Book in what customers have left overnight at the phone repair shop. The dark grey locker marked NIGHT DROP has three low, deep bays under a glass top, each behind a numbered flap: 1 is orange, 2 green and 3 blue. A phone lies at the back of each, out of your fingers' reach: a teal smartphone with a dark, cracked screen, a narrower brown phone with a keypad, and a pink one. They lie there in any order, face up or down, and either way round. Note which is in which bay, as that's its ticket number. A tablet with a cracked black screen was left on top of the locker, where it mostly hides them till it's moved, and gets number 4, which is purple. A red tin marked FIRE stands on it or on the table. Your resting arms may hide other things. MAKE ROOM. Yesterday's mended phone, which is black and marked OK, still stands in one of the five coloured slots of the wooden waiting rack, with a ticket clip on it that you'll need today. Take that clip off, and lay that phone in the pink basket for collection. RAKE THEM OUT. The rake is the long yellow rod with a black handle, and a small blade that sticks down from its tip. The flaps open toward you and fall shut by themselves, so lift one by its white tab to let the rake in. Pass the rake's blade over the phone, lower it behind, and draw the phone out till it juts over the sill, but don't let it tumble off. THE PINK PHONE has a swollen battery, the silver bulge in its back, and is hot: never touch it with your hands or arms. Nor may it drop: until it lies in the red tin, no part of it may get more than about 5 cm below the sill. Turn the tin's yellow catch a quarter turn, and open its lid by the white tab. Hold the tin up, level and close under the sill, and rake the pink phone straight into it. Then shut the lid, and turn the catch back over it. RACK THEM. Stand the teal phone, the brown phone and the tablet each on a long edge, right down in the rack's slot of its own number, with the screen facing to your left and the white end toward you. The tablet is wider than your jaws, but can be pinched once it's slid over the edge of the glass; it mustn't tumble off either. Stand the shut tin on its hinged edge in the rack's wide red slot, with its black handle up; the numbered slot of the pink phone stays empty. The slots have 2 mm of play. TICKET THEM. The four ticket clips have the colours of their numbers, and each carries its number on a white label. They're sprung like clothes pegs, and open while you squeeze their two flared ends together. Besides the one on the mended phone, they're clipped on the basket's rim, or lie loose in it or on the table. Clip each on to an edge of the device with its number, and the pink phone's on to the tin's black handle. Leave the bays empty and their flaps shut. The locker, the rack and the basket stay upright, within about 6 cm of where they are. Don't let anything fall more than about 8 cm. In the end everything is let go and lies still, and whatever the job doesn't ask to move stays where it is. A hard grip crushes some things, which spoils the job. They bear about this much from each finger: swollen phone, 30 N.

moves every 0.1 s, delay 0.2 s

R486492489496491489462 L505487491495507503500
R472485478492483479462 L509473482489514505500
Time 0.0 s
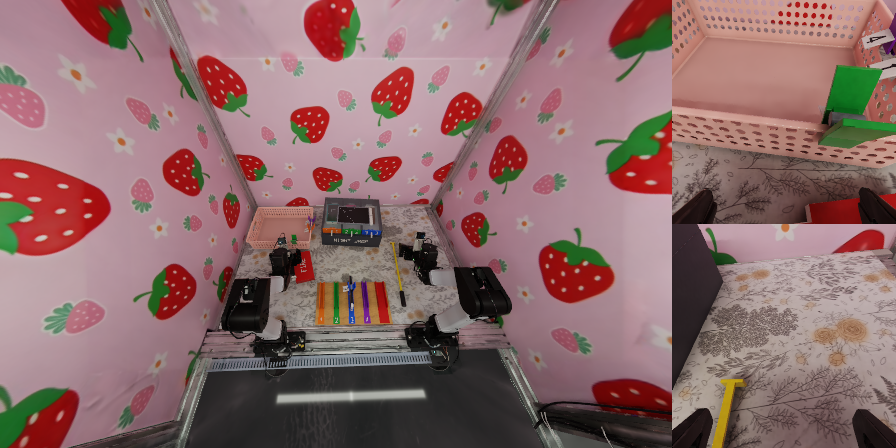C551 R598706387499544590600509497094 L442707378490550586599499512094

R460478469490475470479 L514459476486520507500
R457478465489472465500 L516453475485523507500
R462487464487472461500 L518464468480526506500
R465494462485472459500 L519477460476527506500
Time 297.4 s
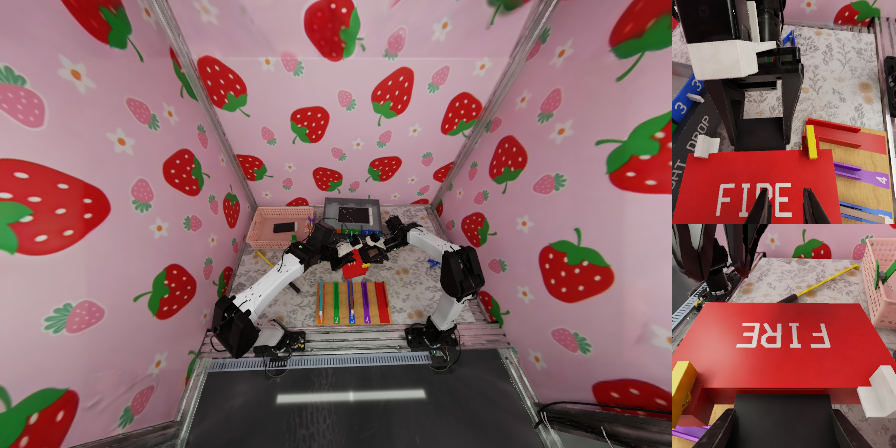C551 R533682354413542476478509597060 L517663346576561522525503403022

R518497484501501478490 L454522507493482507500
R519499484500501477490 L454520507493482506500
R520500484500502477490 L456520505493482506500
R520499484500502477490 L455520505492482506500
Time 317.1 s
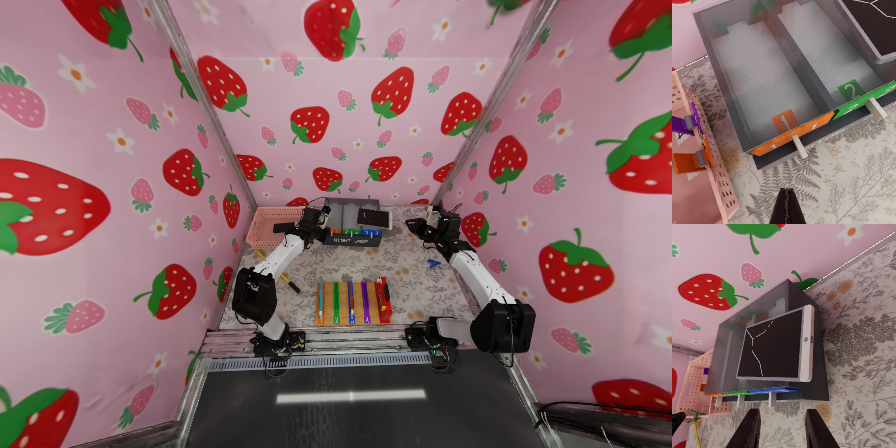C551 R584665391462541583565576492032 L486676386531571563587505451000

R485535540510507545500 L454498449494502501500
R487527533512504539500 L454499449493502500500
R488517527514502534500 L455499449493503500500
R489498519515500526500 L463501453494503499500
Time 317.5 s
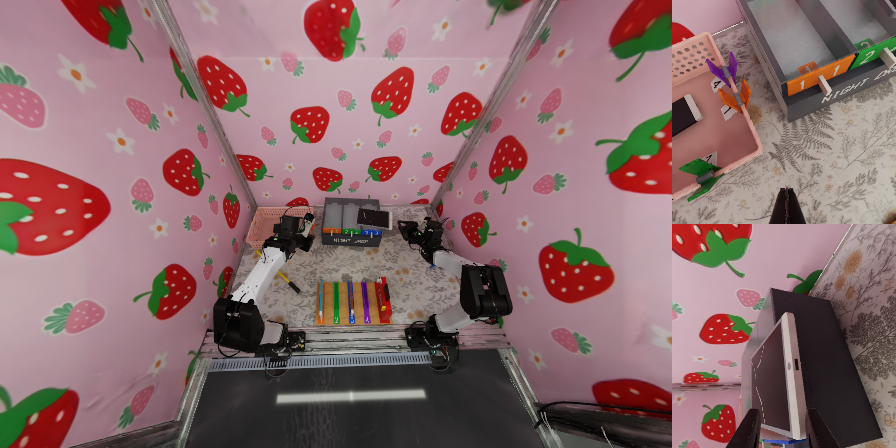C551 R581686404459528587526595482032 L469674372529574561588504454000

R490490512514499520500 L470503456494504499500
R491485505512498514500 L483504465494505499500
R492487502510498509500 L489504473495505498500
R492491500507498505500 L497504480496505498500
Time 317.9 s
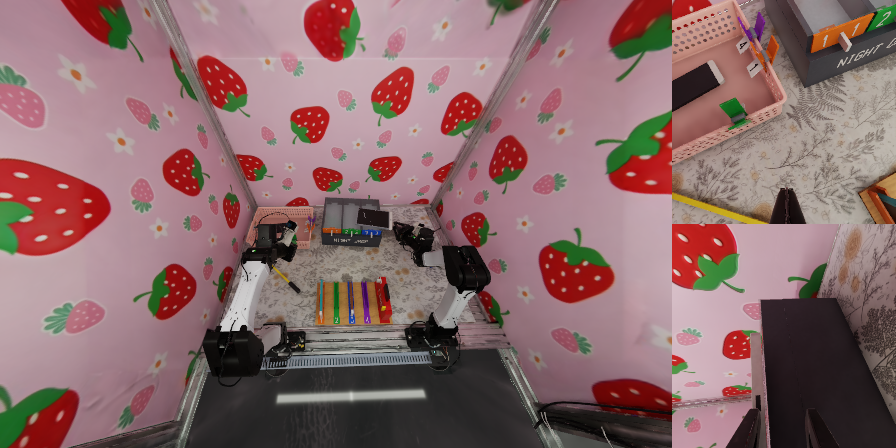C551 R580690409457513589504599488032 L455672361527576560589503455000

R493494499505498503500 L499503485497504498500
R493496498504498502500 L503502489498504498500
R494499498503498501500 L504501492498503498500
R494500498502498501500 L504500494498502498500
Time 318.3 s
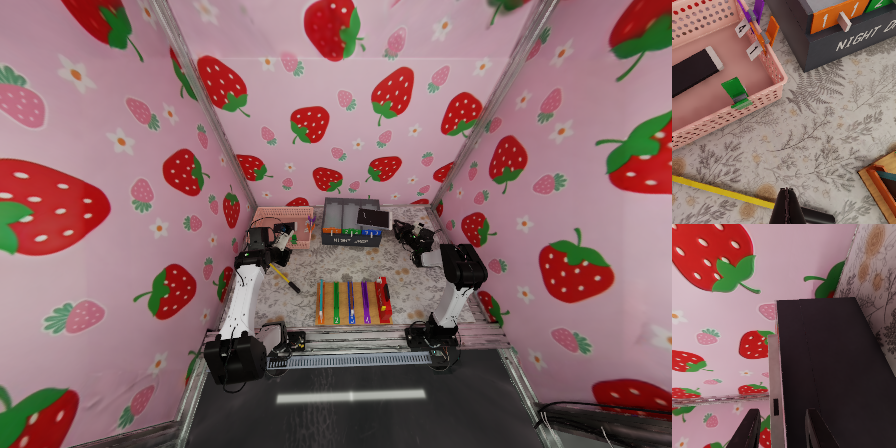C551 R579688410457507590500600492032 L453673357529577557588502453000

R493501498 L503500494
R494501498 L503500495
R496501498 L503499496
R499501498 L502499498
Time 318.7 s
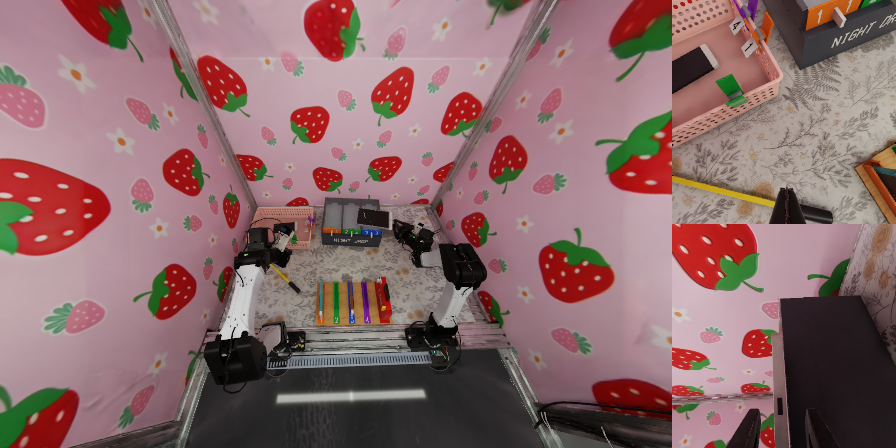C551 R578688410455506589500600493032 L453674356530578555588500452000

R500502498 L501499499
R500503498
R501504498
R500504499
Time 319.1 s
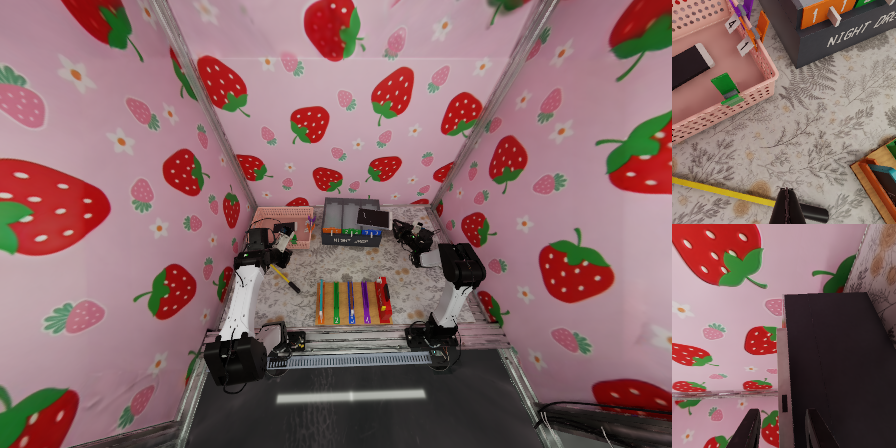C551 R578687410455504589499600495032 L454673356531578555587499451000

R500503499
hold
hold
hold
hold
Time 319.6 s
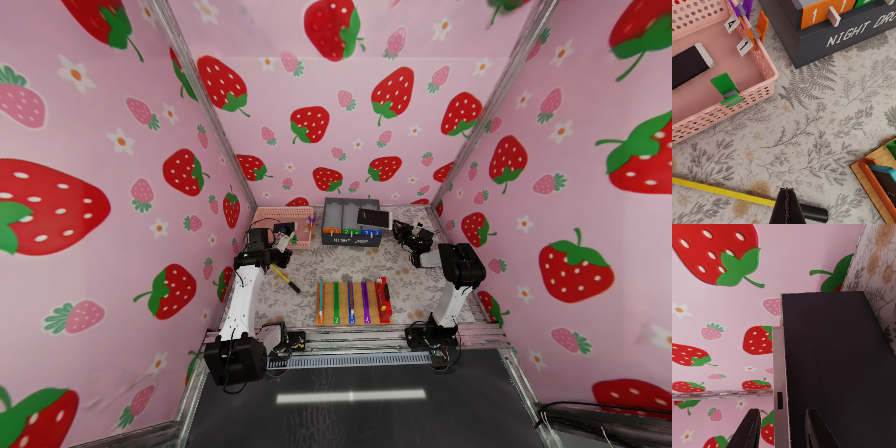C551 R578688409455505589499600494032 L454673356531578555587499451000

hold
R493500513502499500500
R486499525503497500500
R483497532504497500500
R484490532506497500500
R490491521504499500500
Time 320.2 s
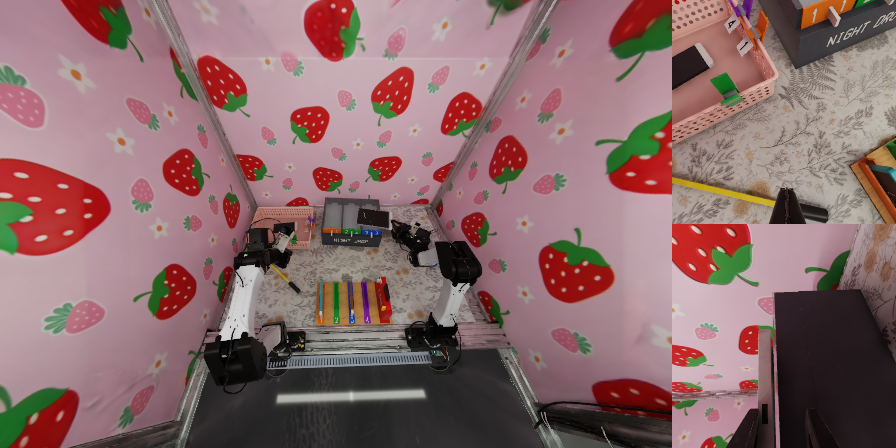C551 R574690415452504588500600495032 L454673356531578555587499451000

R495495514
R498496507
R499496506
R499496505501500500468
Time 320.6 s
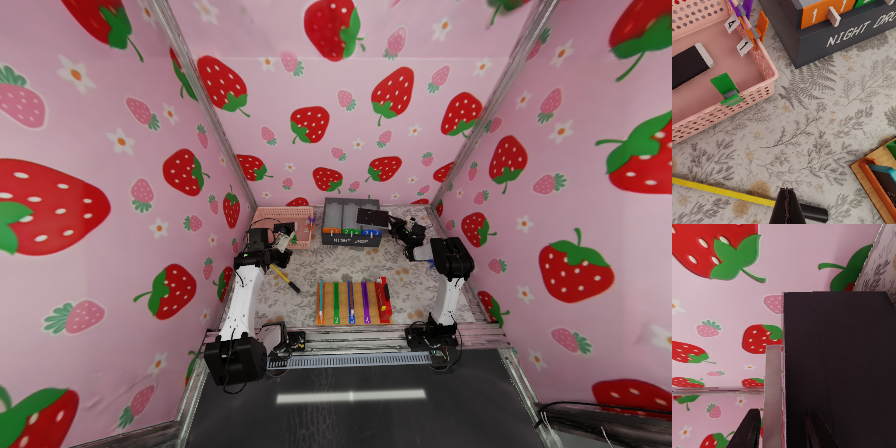C551 R571689419451502587499600498032 L454673356531578555587499451000

R499496506501500500468
R500499506500500500485
R500501504499501499491
R500501504499500499491
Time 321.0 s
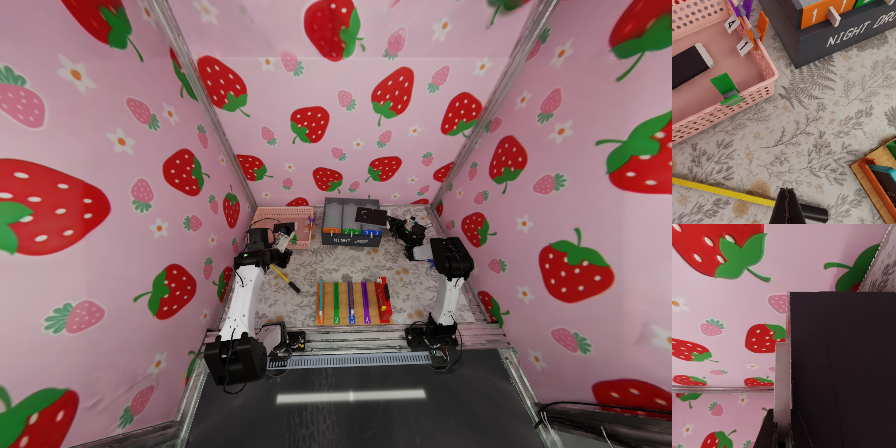C551 R571688419451500587499600499009 L454673356531578555587499451000

R500501503499500499491
R500491497
R500481491
R500472485
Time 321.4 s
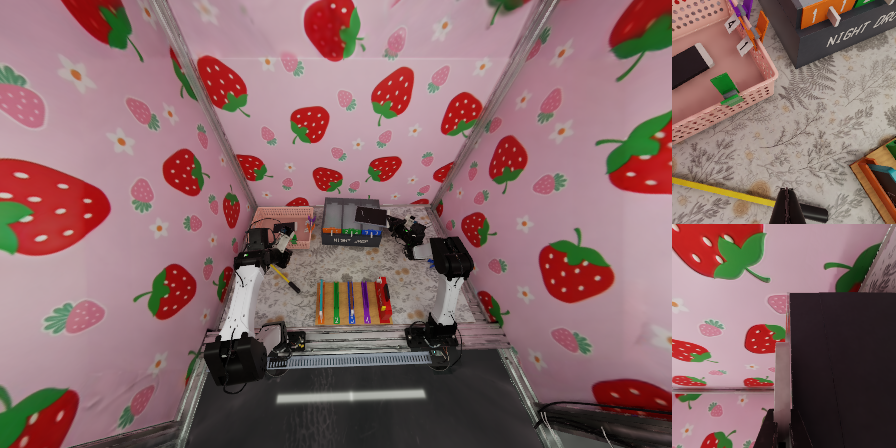C551 R571688420450501587499600499009 L454673356531578555587499451000

R499463480
R499466484
R499468490505500500491
R500471495508501501491
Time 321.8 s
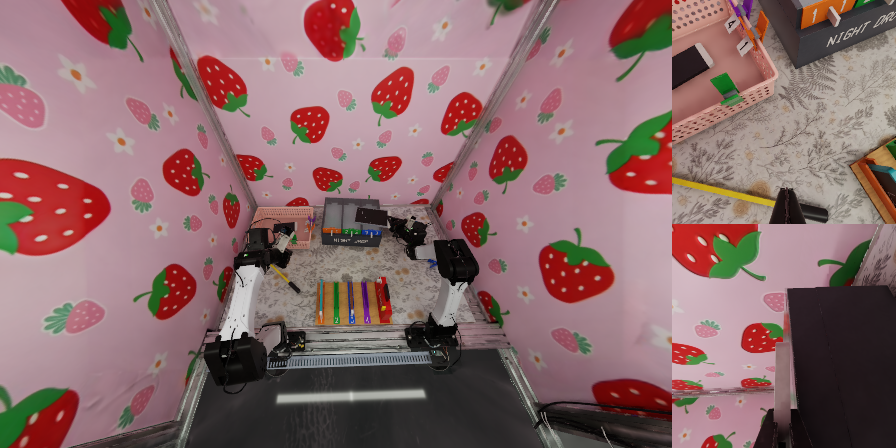C551 R571685416450507587501600492009 L454673356531578555587499451000

R501471495509501501491
R501471495509501501491
R501471495509501501491
R501471496508500501491
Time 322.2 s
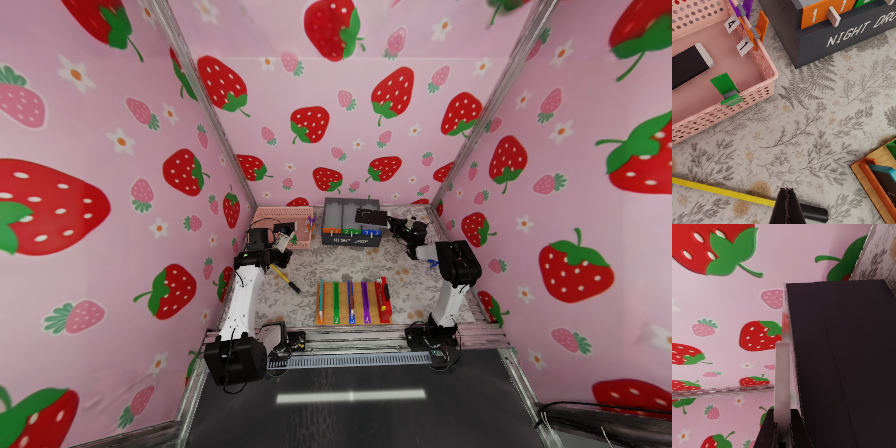C551 R571685416451508586501600491009 L454673356531578555587499451000

R501473499508500501491
R501478500507500501491
R500486501505500501491
R500494501
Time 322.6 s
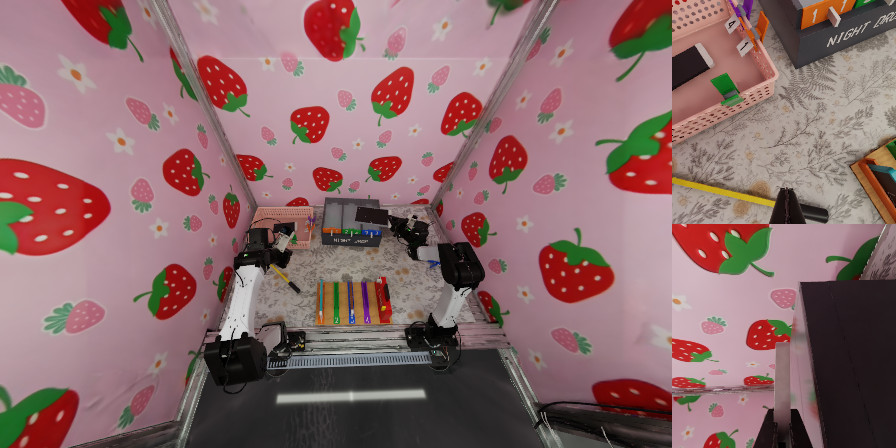C551 R571680415451504587500600496009 L454673356531577555587500451000

R500497501
hold
hold
hold
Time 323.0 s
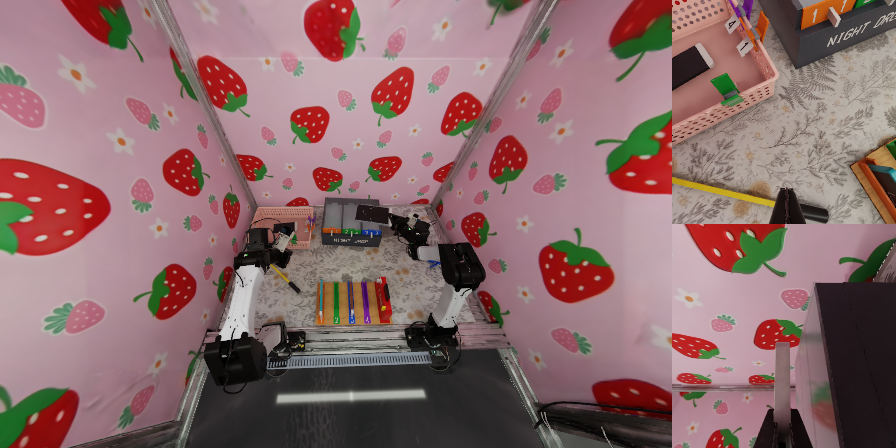C551 R571678415451502587500600498009 L454673356531577555587500451000

hold
R500481490 L516494498495493491538
R499461480501500499491 L533489495489487483538
R492453466505498491491 L546484494484481476525
R485457457508497484491 L550481493480477472500
R478484457509496476491 L548483492476473472500
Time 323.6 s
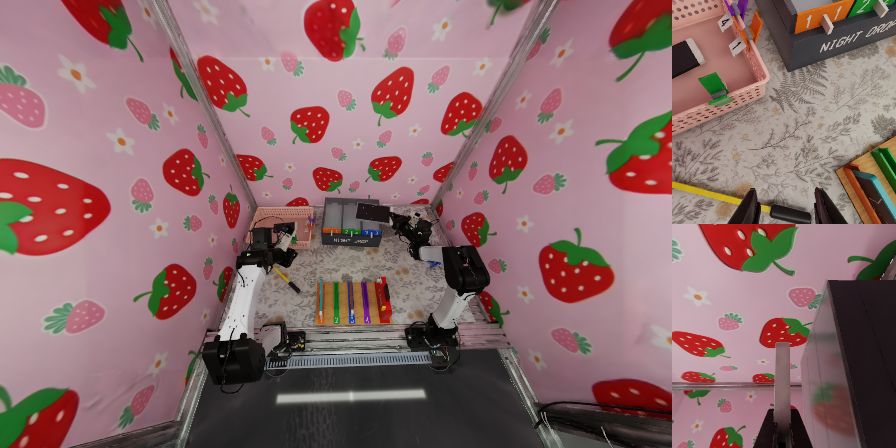C551 R571667410451498587501600503009 L462671355537577553589487457038

R475511462507496471491 L547487492472472472500
R476527468506497468491 L547489492469471473500
R478529470508498467491 L547489492468471474500
R479521468512499467491 L547488492466471476500
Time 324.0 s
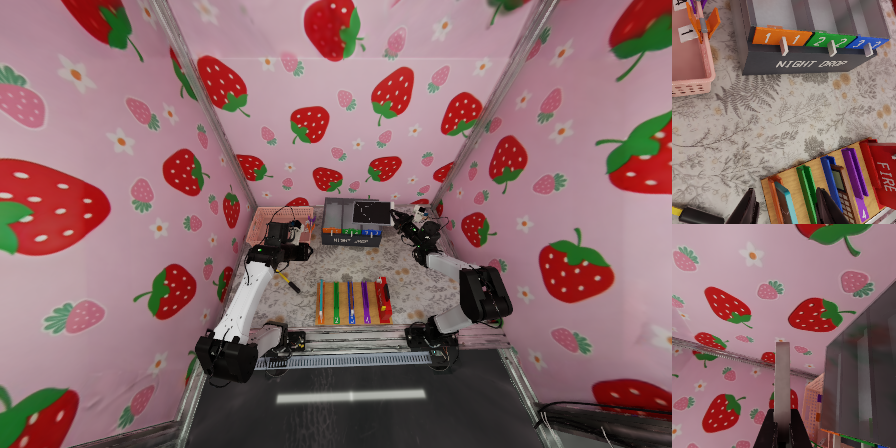C551 R562656396444494583520596521009 L479664353548575546588455482039

R479513467515498467491 L547488492466471478500
R479509467517498467491 L547488493464471480500
R480509468518498467491 L547489492463471481500
R480513469518499467491 L541492492466474485500
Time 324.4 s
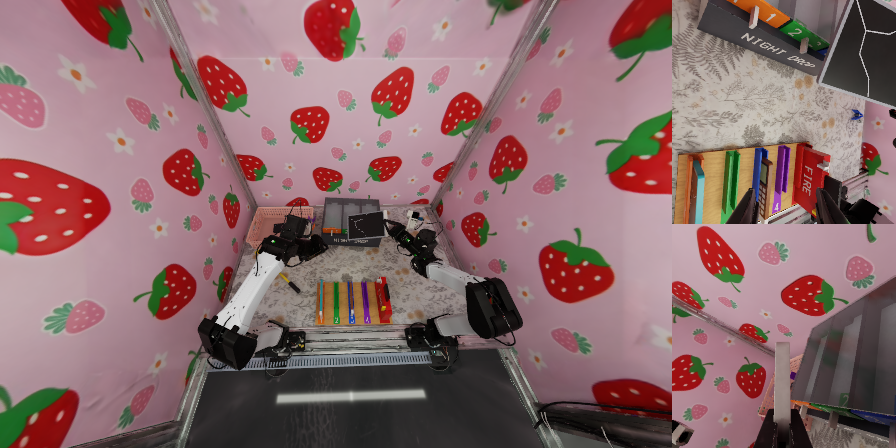C551 R554657384439496579544581538009 L495659351556574537574435517039

R480515469517499467491 L536494492468477488500
R480516470518499467491 L526498492474482492500
R480515470518499468491 L519499494479486494500
R481515471519499468491 L512503493484490497500
